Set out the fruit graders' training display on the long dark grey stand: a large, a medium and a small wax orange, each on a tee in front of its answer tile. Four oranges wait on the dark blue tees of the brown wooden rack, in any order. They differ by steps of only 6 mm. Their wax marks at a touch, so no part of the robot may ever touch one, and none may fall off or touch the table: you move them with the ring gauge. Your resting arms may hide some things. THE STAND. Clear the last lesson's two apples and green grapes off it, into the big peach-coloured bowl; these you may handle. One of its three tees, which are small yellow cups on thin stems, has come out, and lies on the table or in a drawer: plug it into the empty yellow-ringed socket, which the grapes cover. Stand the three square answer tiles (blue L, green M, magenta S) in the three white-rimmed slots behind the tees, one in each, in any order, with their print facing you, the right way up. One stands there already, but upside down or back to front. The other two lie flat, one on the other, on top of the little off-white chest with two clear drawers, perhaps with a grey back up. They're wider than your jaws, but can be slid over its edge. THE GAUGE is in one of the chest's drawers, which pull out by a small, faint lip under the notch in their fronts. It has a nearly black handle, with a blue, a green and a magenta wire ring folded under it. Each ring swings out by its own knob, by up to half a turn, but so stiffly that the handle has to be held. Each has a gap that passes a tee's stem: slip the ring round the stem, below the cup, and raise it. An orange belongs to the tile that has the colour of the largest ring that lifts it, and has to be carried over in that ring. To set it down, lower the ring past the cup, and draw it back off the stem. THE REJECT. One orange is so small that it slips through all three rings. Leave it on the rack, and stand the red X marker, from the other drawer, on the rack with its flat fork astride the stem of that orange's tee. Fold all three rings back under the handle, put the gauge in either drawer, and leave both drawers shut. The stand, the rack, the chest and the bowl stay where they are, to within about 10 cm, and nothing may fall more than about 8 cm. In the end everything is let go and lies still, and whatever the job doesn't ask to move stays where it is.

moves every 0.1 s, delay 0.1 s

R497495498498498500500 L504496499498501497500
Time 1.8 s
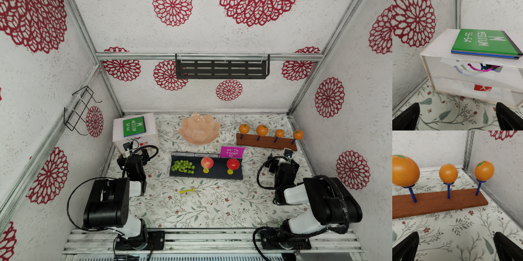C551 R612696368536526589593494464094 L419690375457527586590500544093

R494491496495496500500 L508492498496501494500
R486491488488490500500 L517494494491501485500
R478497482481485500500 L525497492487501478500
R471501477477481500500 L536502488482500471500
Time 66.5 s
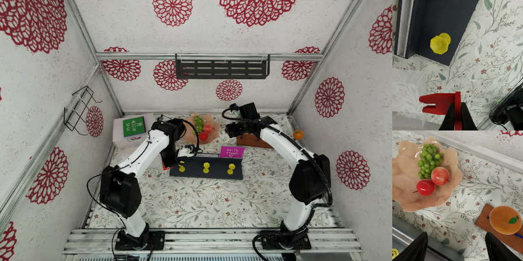C551 R549673397474577558591500541072 L476681346496600498534500406007

R521487483 L565514475504502503494
R516488486 L570521483504502500494
R514489488500501500500 L575527489505501498494
R511490490 L575532493505499495494
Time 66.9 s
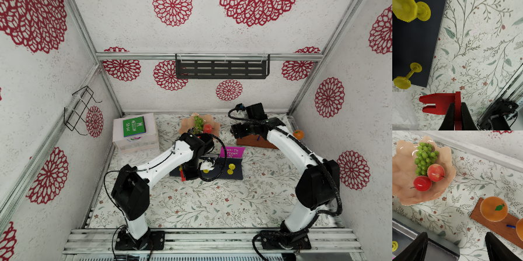C551 R555670394475577559592500539072 L497686335493600498527500404007

R509492491 L573535492505498492494
R508493493 L560535492504498491494
R508493494 L550533492503498490494
R508493494 L534529494502498492494
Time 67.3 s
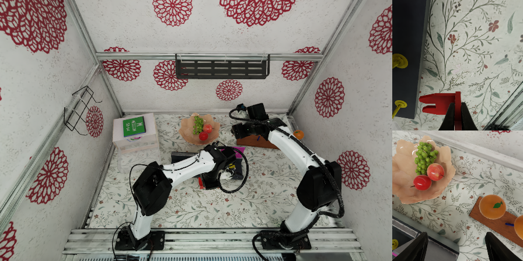C551 R555670393475577559592500539072 L517698330496600500524501403007

R507493494 L521529495501498495494
R506493495 L511528497
R503495497 L506526498
L504522498501499499494
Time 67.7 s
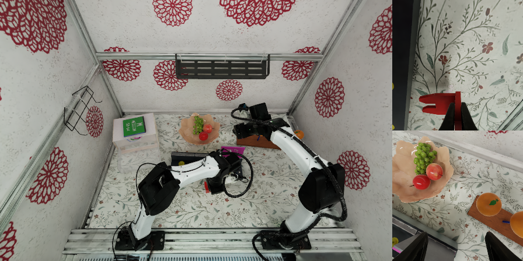C551 R557668392476577559593500538072 L523705329500600500525500403007

L503518498
L503514498
L502510498
L502508498
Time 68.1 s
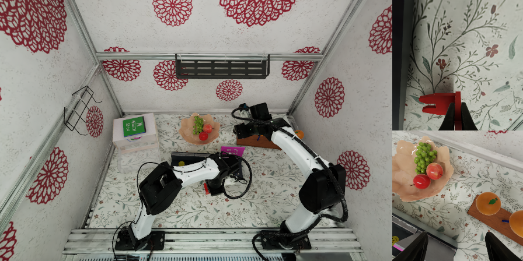C551 R557668392476577559592500538072 L523709329501600500526500403007

L502507498
L501507497
L501507497
L501506497
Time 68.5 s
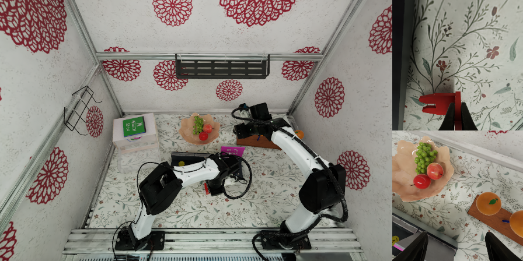C551 R557668391476577559592500538072 L523709329501600500526500403007

L502503498
hold
hold
hold
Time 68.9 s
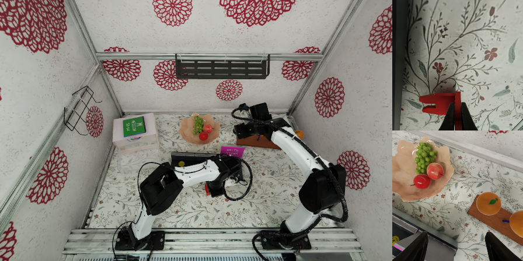C551 R557668391476577559592500538072 L523710328502600500526500403007

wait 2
L499502501
L499503501
L499506501
L499507501500500501494
L499507501
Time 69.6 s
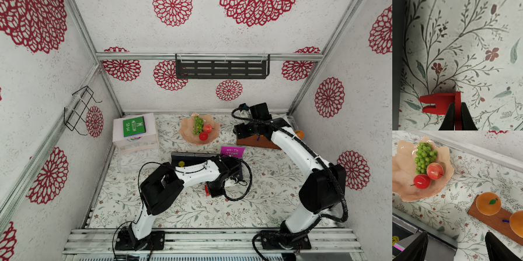C551 R557668391476577559592500538072 L523712328501600500526500403007

L500506501
L500503501
hold
hold
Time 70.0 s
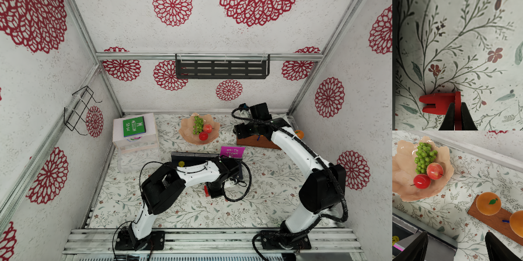C551 R557668391476577559592500538072 L523713328500600499526499403007

hold
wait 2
L500500500500501500516
L500500500500500500516
L500500500500500500513
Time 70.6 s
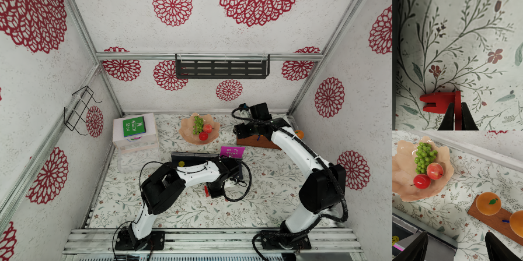C551 R557668391476577559592500538072 L523713328501600500526499403008

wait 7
R499501498499496499500 L500497500
R498502495498492497500 L499494500
R498504491497488495500 L498486499500500501500
R497504487496485494500 L497478499
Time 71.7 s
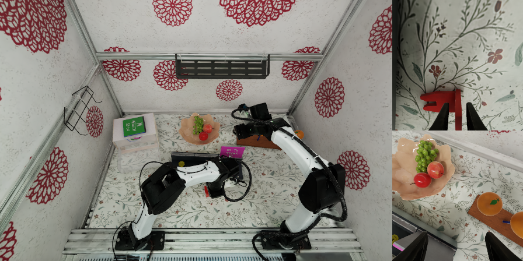C551 R557668391475578557591499541072 L523713328500600500526499403021

R497503485496483493500 L497470501
R497503483495482493500 L499464503
R497504482494481493500 L494462510505496497500
R497506481494481492500 L489462516508494494500
